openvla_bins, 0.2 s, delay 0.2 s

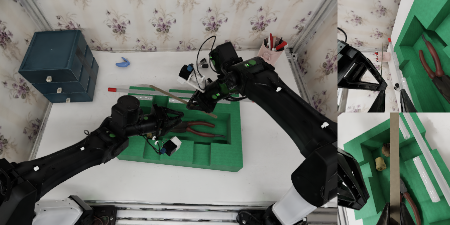R 72 -26 656, -59 32 74, 43 -65 62, 12. L 33 17 640, 91 -15 39, -19 67 71, 18. Camera 748, -4 -47 -88

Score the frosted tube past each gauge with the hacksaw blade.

131 131 126 129 121 120 15 128 128 128 128 127 128 53
